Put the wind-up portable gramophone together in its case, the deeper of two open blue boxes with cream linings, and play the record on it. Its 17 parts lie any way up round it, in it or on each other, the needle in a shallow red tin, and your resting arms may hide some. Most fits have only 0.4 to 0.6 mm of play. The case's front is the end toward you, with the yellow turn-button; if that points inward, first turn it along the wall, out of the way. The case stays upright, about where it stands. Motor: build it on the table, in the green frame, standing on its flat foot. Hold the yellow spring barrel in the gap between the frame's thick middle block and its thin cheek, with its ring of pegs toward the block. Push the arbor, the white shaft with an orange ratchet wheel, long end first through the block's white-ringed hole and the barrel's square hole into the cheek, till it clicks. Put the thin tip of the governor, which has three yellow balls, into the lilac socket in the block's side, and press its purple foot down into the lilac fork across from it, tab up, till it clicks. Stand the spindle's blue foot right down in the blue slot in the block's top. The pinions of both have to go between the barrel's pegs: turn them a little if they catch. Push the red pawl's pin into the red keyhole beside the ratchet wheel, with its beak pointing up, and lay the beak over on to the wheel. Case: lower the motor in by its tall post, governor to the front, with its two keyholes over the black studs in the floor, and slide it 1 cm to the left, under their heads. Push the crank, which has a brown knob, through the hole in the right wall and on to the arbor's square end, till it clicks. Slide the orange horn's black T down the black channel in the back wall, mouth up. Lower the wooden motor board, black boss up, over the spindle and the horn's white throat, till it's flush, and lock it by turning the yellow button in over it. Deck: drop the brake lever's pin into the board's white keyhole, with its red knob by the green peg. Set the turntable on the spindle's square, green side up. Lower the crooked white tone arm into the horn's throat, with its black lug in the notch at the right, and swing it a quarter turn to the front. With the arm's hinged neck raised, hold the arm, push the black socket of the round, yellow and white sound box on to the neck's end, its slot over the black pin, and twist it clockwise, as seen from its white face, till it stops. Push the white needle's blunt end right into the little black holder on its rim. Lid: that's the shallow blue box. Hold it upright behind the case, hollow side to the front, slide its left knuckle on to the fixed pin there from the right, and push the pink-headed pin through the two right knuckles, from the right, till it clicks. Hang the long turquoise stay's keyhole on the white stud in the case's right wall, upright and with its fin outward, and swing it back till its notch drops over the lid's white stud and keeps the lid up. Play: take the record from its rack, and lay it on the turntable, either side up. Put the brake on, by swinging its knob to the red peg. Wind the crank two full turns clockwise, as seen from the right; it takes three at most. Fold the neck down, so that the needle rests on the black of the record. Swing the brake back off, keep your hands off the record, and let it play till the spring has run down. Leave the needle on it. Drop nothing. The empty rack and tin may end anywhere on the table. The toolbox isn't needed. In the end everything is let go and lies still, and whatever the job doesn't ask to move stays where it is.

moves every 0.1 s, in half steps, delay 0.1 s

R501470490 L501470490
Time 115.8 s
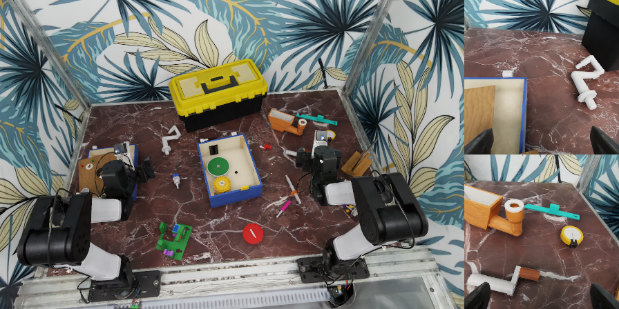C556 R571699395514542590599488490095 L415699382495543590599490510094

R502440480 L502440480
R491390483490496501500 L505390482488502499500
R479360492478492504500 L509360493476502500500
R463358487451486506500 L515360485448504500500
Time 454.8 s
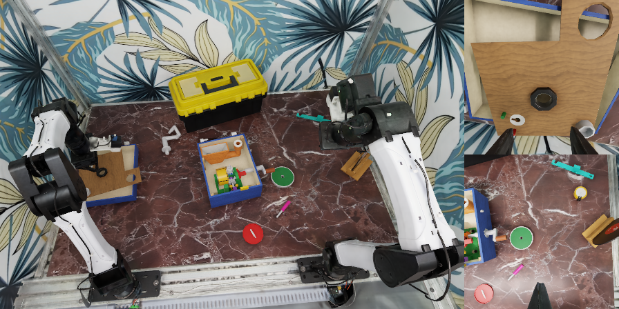C556 R561646367495587549600501509000 L384694375499600498535499406056

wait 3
L498520500
L498538500
L498552498
L498544498
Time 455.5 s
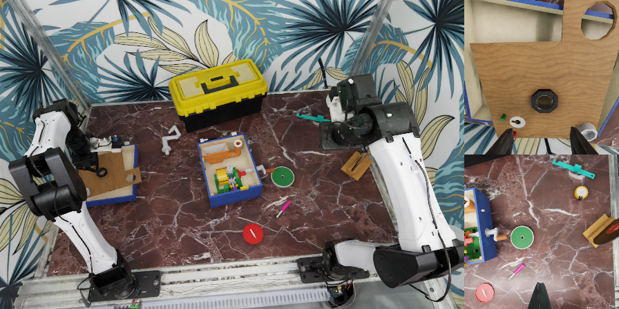C556 R561646367494587549600501509000 L384697375499600498535499406056

L496538502502498502500
L494534503
L496538500
L496536498
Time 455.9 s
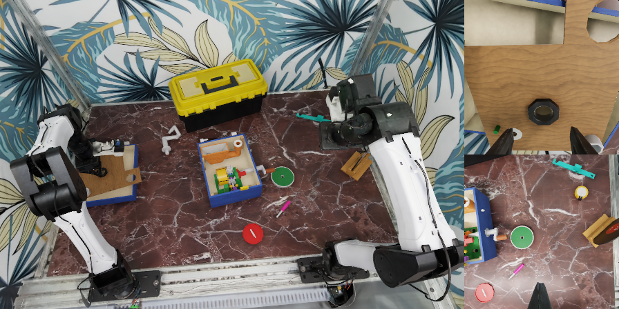C556 R561646367494587549600501509000 L384701375499600499535499406056

L496530498
L496530498
L496532496
L499536494
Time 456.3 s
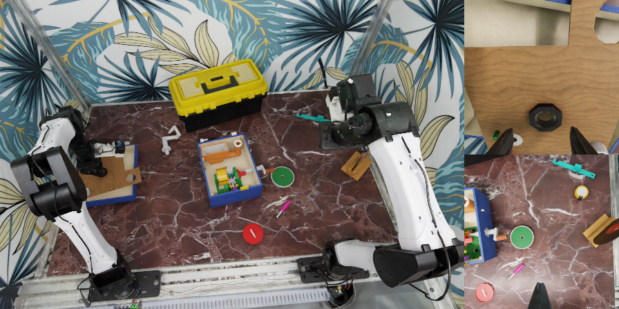C556 R561647367494587548600501509000 L384703375498600500535501406056

L499536494
L499530494
L498524496
L499522494
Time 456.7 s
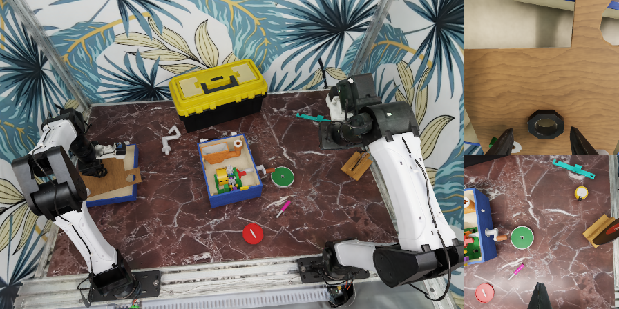C556 R561646367494587549600501509000 L384705375498600500535501406056

L499520494
L499520492
L499520492
L499518492
